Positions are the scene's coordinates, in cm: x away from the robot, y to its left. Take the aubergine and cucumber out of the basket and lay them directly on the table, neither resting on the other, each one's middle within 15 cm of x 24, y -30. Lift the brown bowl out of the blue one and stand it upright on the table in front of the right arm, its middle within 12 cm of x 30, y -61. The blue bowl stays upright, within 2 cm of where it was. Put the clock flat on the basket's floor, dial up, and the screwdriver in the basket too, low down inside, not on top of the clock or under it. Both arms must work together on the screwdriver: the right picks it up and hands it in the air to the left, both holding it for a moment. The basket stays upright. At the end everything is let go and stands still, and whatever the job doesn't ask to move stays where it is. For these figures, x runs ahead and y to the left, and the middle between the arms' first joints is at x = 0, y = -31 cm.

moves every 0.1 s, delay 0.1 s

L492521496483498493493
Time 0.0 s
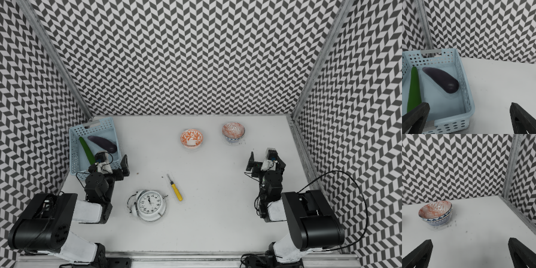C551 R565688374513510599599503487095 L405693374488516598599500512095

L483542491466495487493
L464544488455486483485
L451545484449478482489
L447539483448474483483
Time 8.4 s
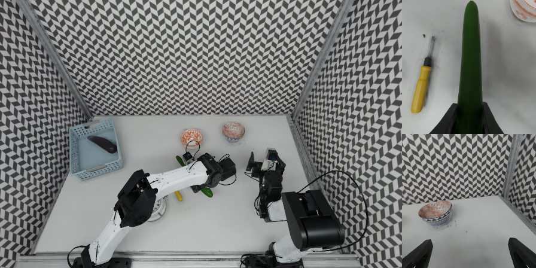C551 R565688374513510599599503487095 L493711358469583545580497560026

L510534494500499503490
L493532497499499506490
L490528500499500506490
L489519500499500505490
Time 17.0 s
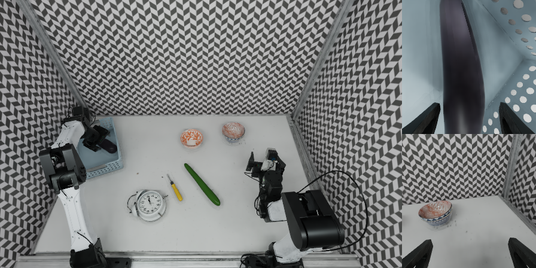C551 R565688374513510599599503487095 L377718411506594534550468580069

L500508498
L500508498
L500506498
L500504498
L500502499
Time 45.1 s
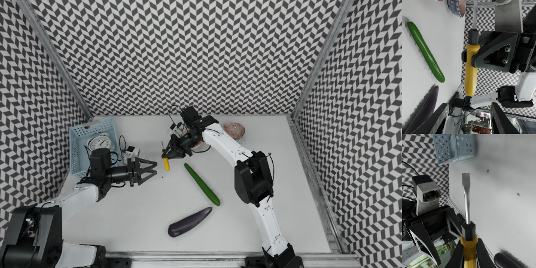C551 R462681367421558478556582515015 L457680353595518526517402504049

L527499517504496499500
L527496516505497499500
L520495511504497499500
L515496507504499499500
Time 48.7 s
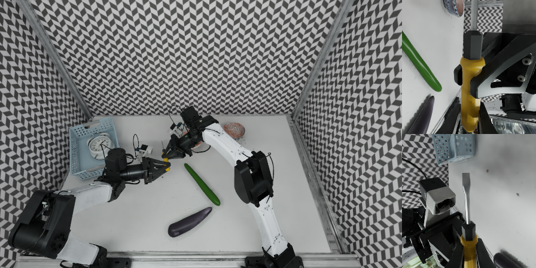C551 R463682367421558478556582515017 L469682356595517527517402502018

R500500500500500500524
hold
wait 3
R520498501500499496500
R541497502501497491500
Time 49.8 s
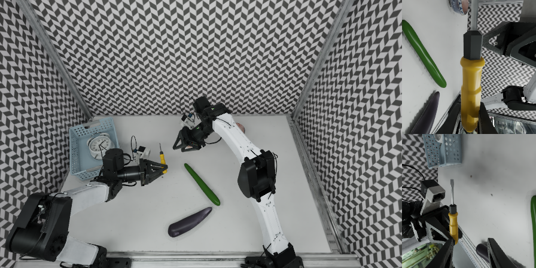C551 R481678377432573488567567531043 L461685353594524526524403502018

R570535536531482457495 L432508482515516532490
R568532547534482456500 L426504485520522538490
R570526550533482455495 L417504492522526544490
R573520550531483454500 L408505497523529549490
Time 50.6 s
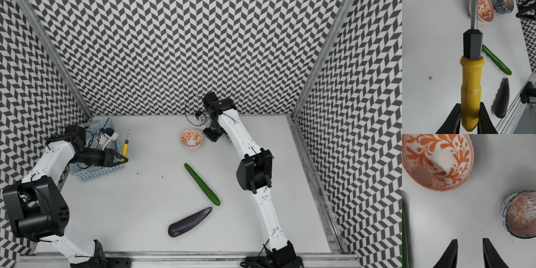C551 R515695402501597525568481571032 L419685365566571525574447458018

R544493530516491471500 L424508484502540542490
R532489518512494481500 L427506486498539539490
R515485509508497490500 L426504492496537538490
R504485502505499496500 L424503496495536537490
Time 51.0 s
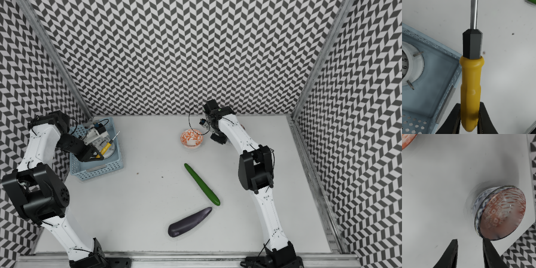C551 R527703409525590535550457575032 L391687370529594515566491426018

R499482501505500499500 L428512502493533533490
R499483500504500500500 L430520508492530530490
R500483500504500500500 L449543502487523519490
R500483500504501500500 L465562495482518511490
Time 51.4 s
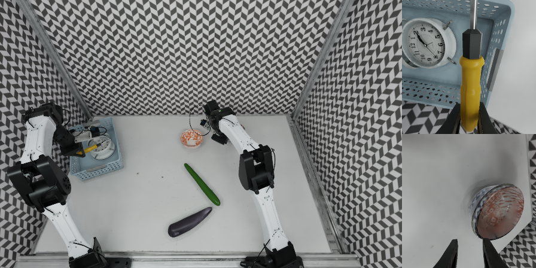C551 R528703409526590536549456575032 L372691375504599509545506411018

R500483500504501500500 L485567492482510501490
R500483500504501500500 L497567491483504495490
R500483500504500500500 L502554490486500493490
R500485500503500500500 L504542489488499494490
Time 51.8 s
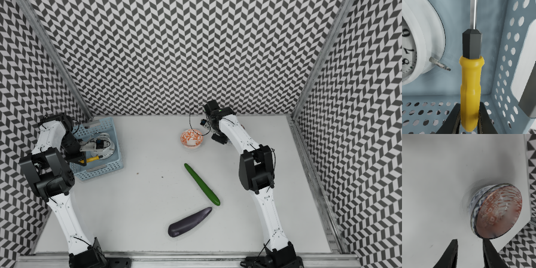C551 R528701409526589537549454574032 L367715376501600493536493407018

R500492499 L505529487490499495490
L505523486491499495490
R499506499 L505516485492499495490
R499507499 L506513484492499496490
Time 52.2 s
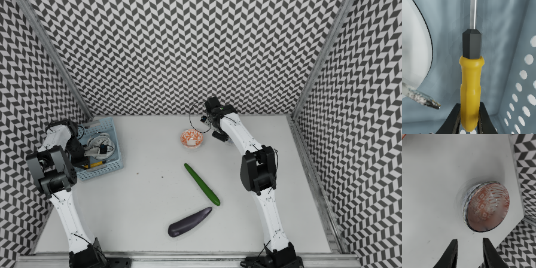C551 R528697409526588540550452572032 L367722376503599489536489407018

R499507499 L506504485493499496490
R499507499 L505497486494499496490
R499507499 L504496486494499496515
R499506499 L505496486494499496515
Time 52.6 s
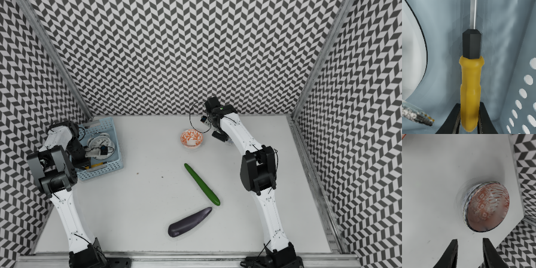C551 R528697409526588540550452573032 L367724376503599488536488407019

R499506499 L505496487494499496513
R500506499 L505496487494499496500
R500506499 L505496487494499496500
R500506499 L505496486494499496500
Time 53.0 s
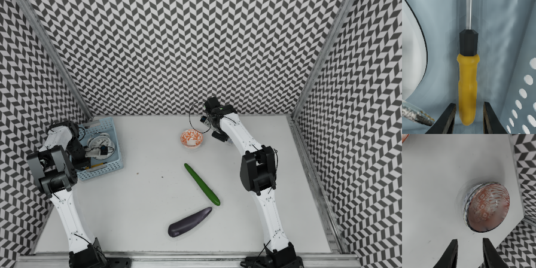C551 R528697409526588540550452573032 L367724375504599488536487407031

R501506499 L505497487495499497500
R501504499 L504499489495499497500
L503499491497499498500
L502499494498499498500
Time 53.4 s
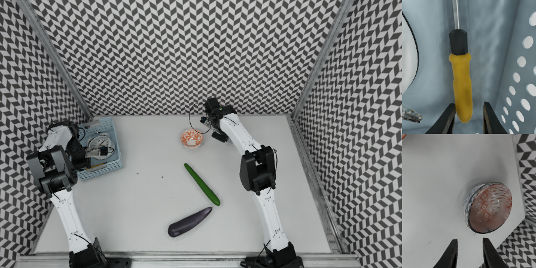C551 R528698409526588539549453573032 L368723373505599484536483408031

L501500497
hold
hold
hold
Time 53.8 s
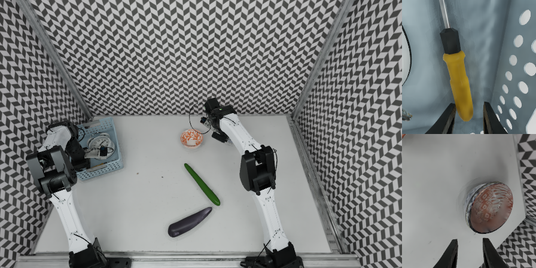C551 R528699409526588539549453573032 L368723372507598483536482408031

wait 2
R506514508501505499500 L502482495499500500500
R512530516502509497500 L504464489497500499500
R510533516501506498500 L504442490504500502500
R505526515501503500500 L502425496512500505500
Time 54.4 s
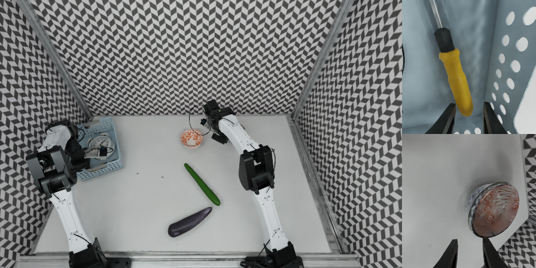C551 R528704410529589536550454573032 L369720370508598481536479409031

R504506512503502502500 L501427497515500507500
R505496511505502502500 L501438497514500506500
R504496509504502502500 L502467496508500504500
R504496508503502502500 L501488496
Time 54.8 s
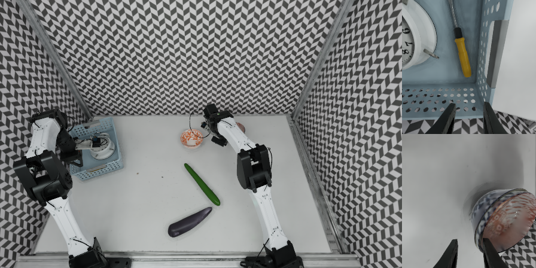C551 R529710411530588536550454573032 L369699370502600495536495407031

R503496506503501501500 L500498498
R504496506503501501500 L499496501
R503496505 L498495502
R502497503 L498495502
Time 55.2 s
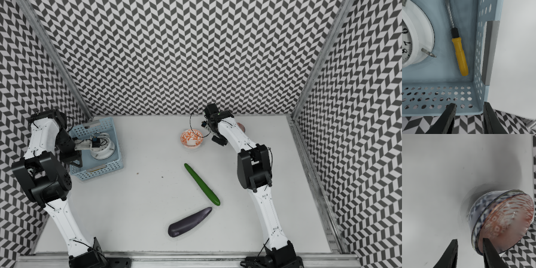C551 R529710413529588537551453572032 L370699369502600494536494407031

R501497501 L498495502
R499496500 L498494503
R499497500 L498494503
R499496500 L499496502
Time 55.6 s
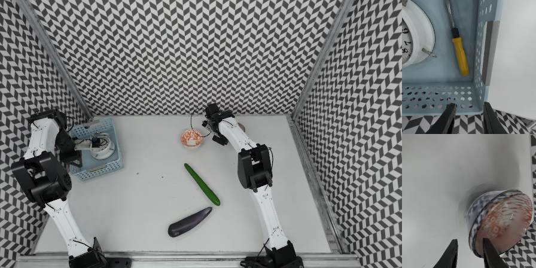C551 R530710413529588538551452571032 L370698369502600495536495407031

R499496500 L499498501
R500496500
R500496500
R499496500
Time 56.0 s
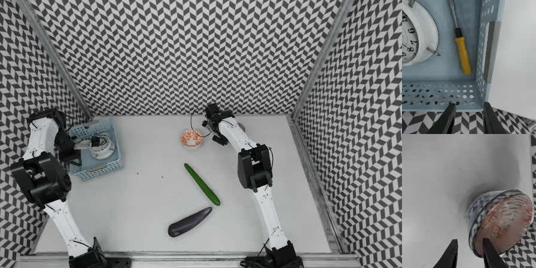C551 R530710413529588538551452571032 L369697370501600497537497407031

R500496500
R500496500
R500496500500500500468
R500497500500500500468
R499497500500500500488
R499497499
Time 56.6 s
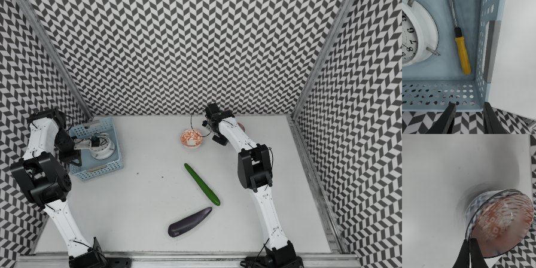C551 R530710413530588538551452571004 L369697369501600497537497407031

R499497499
R499497500
R499497501
R499498502
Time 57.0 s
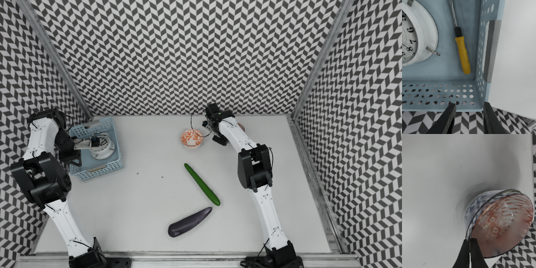C551 R530709413530588537551453572004 L369697369501600497537497407031

R499498502
R499498503
R500499503
R500498503
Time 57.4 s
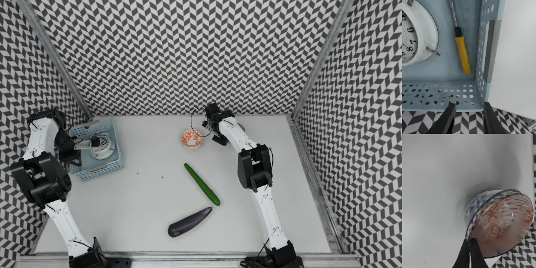C551 R530709413529588537551453572004 L369697369501600497537497407031

R500499502
R499499502
R500500502
R500500502
R500500502
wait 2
R502474502505501499497
R504448502510501499497
R501431502514501502497
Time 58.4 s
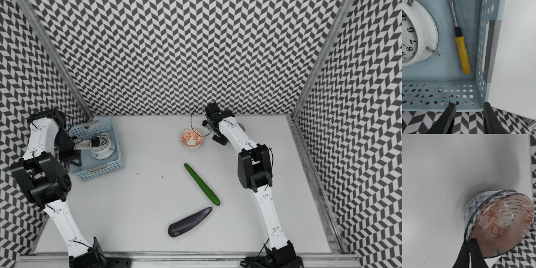C551 R530708413529588538552452571004 L369697369501600497537497407031

R499419502517501506497
R501429492516502508497
R504449482512502508497
R512484458504501506497
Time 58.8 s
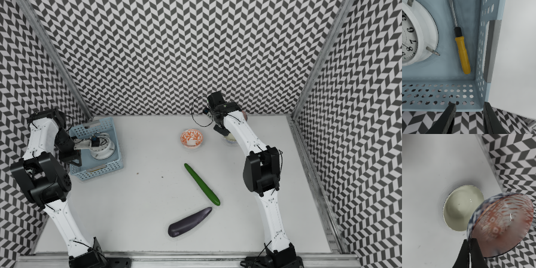C551 R531684412524582552556444561004 L369697369501600497537497407031

R516509442498501505497
R520524428493500504497
R520523424493500505497
R521521423494500505497
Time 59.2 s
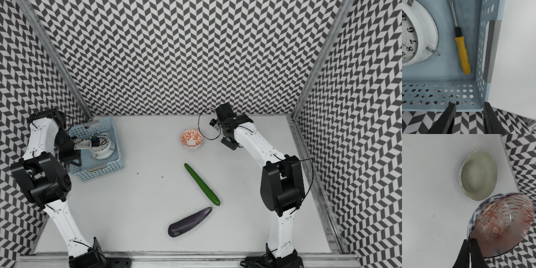C551 R538688391524585546556449565004 L369697369501600497537497407031

R522521421494499505497
R524523417491499503497
R525527413489499502497
R520527427492499503497
